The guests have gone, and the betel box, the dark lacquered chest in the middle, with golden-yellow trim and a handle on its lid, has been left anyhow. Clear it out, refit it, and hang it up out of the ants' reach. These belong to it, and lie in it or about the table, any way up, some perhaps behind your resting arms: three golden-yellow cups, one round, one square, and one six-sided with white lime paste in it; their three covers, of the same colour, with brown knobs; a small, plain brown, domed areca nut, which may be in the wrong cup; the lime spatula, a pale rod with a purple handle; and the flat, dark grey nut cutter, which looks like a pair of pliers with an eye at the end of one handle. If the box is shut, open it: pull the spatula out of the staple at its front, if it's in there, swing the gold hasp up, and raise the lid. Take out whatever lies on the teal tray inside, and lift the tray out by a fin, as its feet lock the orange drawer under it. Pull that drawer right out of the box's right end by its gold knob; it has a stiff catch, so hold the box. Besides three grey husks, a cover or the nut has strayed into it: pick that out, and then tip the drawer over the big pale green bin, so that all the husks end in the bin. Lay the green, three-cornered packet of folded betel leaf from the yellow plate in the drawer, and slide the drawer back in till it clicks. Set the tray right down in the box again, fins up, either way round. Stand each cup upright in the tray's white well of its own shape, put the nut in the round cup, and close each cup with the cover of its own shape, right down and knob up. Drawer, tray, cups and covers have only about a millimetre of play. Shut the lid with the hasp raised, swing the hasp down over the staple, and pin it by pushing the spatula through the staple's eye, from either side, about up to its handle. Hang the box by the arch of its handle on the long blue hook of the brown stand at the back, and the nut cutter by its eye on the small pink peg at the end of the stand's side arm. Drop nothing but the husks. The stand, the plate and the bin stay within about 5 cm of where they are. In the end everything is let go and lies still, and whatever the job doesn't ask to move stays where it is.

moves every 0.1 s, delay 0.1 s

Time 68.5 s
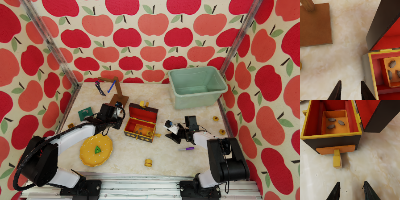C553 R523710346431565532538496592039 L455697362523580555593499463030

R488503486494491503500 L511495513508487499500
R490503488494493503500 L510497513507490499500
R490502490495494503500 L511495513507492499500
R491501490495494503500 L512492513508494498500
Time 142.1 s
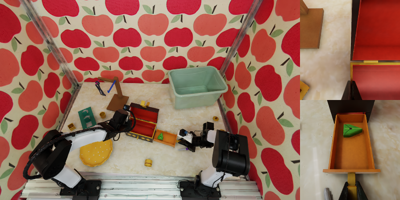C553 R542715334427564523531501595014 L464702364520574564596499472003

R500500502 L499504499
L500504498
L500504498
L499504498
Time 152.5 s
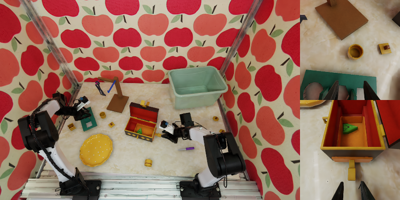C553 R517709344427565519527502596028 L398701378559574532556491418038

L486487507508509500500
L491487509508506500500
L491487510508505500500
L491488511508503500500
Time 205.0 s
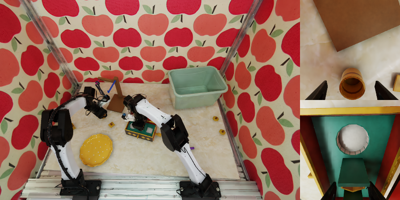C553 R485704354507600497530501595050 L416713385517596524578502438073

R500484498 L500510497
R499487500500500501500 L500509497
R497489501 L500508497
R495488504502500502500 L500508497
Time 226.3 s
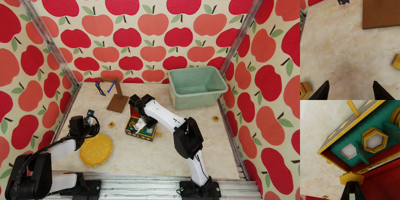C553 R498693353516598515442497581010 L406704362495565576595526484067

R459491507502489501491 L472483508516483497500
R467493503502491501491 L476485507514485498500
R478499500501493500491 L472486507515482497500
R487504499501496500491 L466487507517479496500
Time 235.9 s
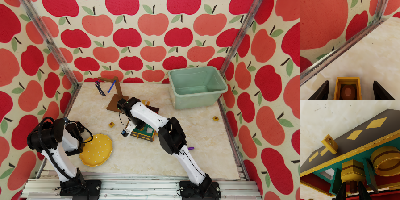C553 R485702355519597513432503574021 L367716363440537571576500564067

R502489494 L498498499504500503500
R501483493 L498495498503500503500
R501478492 L498493499502500503500
R499475492 L498493499502500502500
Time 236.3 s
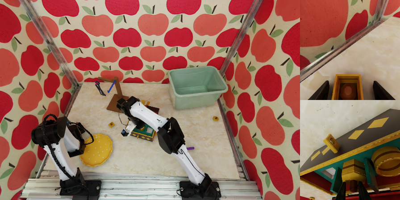C553 R485701355521597511432506573021 L366717363440535572576499564067

R499475492 L498495498
R500480492 L498495498
R500483493500501501500 L499495498
R499484495 L500497498
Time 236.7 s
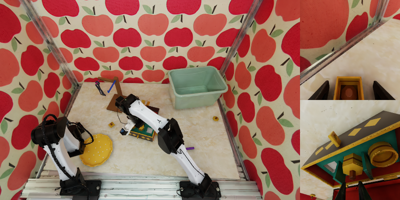C553 R484697354521597512432506573021 L366716364439533572576499565067

R496483497501501503500 L501499498
R494482498502501504500
R496484497501500503500
R497486496
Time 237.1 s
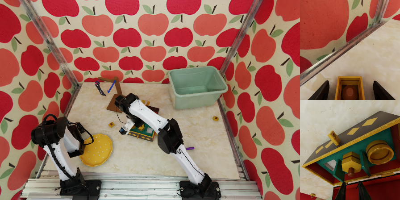C553 R483695355520597513432504573021 L366715363439533572576499565067

R498487496
R499489495
R498489495
R498489495
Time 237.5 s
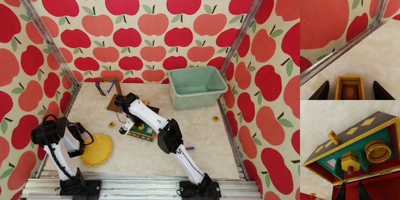C553 R483694355519597513432504573021 L366716363439533572576499565067

R498491496
R500494497
R501494498
R501495499
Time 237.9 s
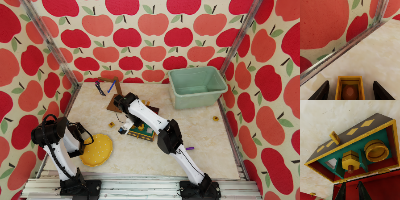C553 R483693354519597513432503573021 L366716363439533572576499565067

R501495499
R501495499
R500495499
R501495499
R501496499
R501497499
R502497499
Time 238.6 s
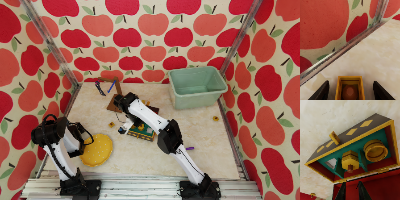C553 R482693354518597513432503573021 L366716363439533572576499565067

R502497499
R502497499
R502497499
R501499499
R501501499
R501502499
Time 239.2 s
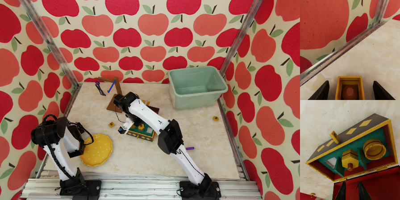C553 R482692354518597514432502573021 L366715363439533572576499565067

R502501499
R501502499
R501502499
R501501499
R502501499
R501501499
R501502499 L500500500500500500460
R501501499 L500500500500500500460
R501501499 L500500500500500500460
R501501499 L500500500500500500467
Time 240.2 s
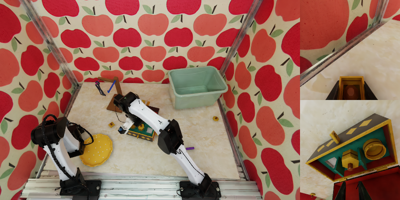C553 R482692354518597514432502573021 L366715363439533572576499565033

R501501499 L500500500500500500467
R501501499 L500500500500500500467
R502501499 L503501495492501497490
R502501499 L507502491485502494490
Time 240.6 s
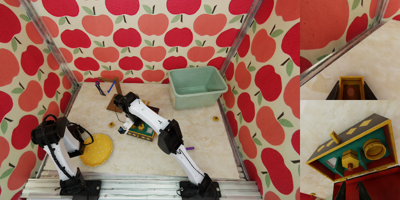C553 R482692354518597514432502573021 L366715363439534572576500565033

R501501499 L512501489479503491490
R501501499 L516507488475504487490
R501501499 L519518486470504484490
R501501499 L521522486467505483490
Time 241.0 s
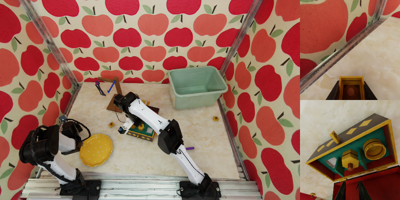C553 R482692354518597514432502573021 L368708361444546568578503563033

R501501499 L524522484466506482490
R501501499 L525521481465506481490
R502501499 L526518479466505481490
R501501499 L527514479467505481490
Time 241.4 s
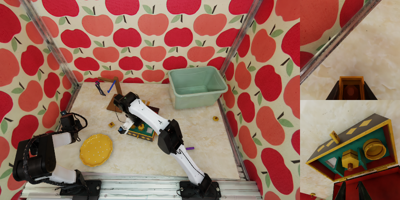C553 R482692354518597514432502573021 L372709361454567558581506558033

R501501499 L527510479468506481490
R501501499 L526507480470505482490
R501501499 L526508481470505482490
R501501499 L526512480469505482490
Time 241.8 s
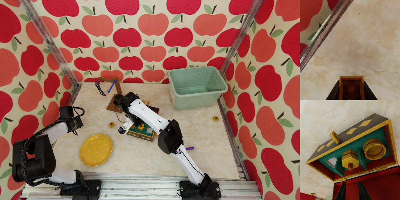C553 R482692354518597514432502573021 L378706360468585543585506552033

R501501499 L526516478468505482490
R502501499 L525516476468505482490
R502501499 L525515476468505483490
L526514476468505483490
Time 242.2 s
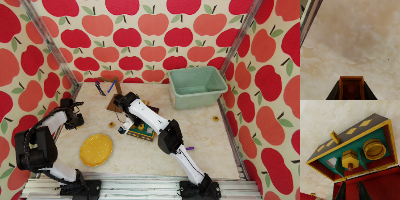C553 R482692354518597514432502573021 L383707359483596523588505547033

L526512476468506483490
L526511475468506483490
L524510476468506483490
L524509477468506484490
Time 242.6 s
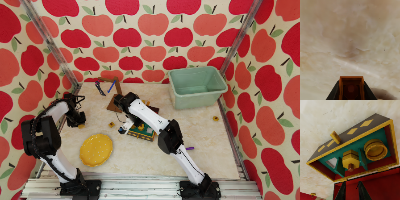C553 R483692354518597513432503573021 L389710359498600499591502542033

L520511482472506486490
L517513486475506489490
L513510484480504491490
L510511484484503494490
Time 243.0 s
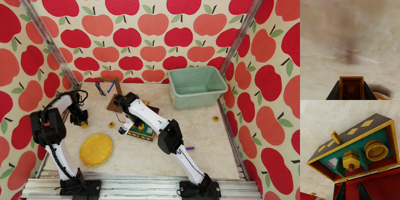C553 R483692354518597513432503573021 L391713362506598484593500537033

L508511483487502495490
L507512486488502496490
L506513489489502496490
L506511489490502496490
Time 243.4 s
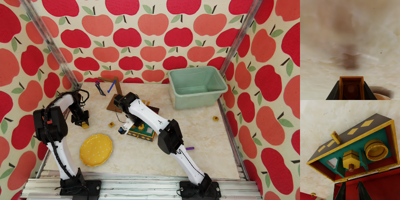C553 R483692354518597513432503573021 L392715362507598481593500536033

L507510485489502496490
L507510483489502497490
L507511481488501497490
L507510481488501497490
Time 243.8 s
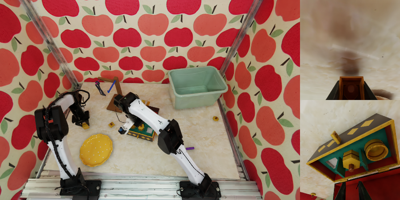C553 R483692354518597513432503573021 L392717362508598479593500536033

L507509481489501497490
L507508482489501497490
L507508482489501497490
L507508482489501497490
L506508482489501497490
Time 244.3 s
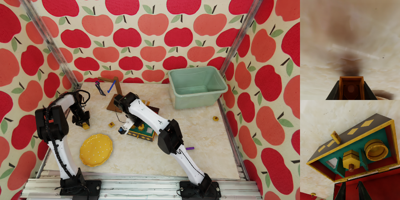C553 R483692354518597513432503573021 L392717361508597479593500536033

L506506483490501497490
L504502486492501498490
L503499490495500498490
L502499494497500499490
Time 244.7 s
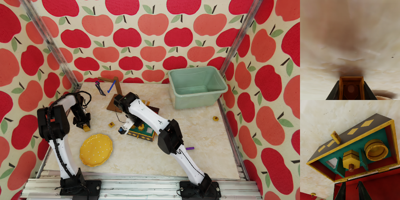C553 R483692354518597513432503573021 L393719358510595472594501535033

L501499498
hold
hold
hold
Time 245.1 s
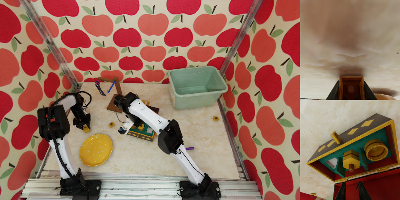C553 R483692354518597513432503573021 L394719357510595469594501535033

hold
L499499501501500500535
L499499501501500500535
L499499501501500500531
hold
L497499507507500503500
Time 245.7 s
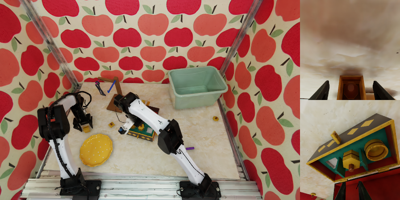C553 R483692354518597513432503573021 L394719357511595469594501535067

L495499514513500505500
L495495514520500508500
L495488515526500510500
L495485517530500512500
